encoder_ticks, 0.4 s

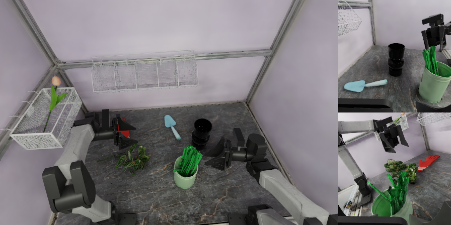R joints 7 62 29 16 -73 7, 212 -111 189, 15 99 -8, 91 -17 -38, 53. L joints 14 90 73 -64 80 81, 317 217 222, 26 -95 -17, -96 -27 1, 74. Camera -96 43 858, 66 1 -75, 0 -100 -2
2131,2751,2380,2233,1212,2126,53,2204,3074,2876,1318,2959,2966,74

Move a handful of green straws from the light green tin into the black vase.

2226,2818,2378,2404,1322,2215,54,2204,3074,2876,1318,2959,2966,74
